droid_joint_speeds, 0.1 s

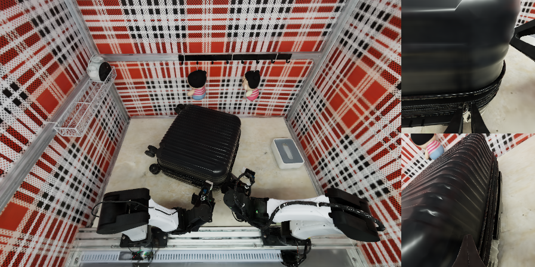R joints 74 73 26 15 62 63, 223 -74 163, 95 12 -27, -5 -84 -54, 0. L joints -81 88 18 43 -52 -22, 181 16 106, 86 -41 -29, -43 -90 0, 8. Camera -121 55 878, 64 0 -77, -1 -100 -1

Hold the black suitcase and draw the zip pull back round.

[0.10, 0.24, 0.45, -0.58, 0.00, 0.37, 1.00, 0.12, -0.39, -0.37, 0.06, 0.26, 0.16, 1.00]
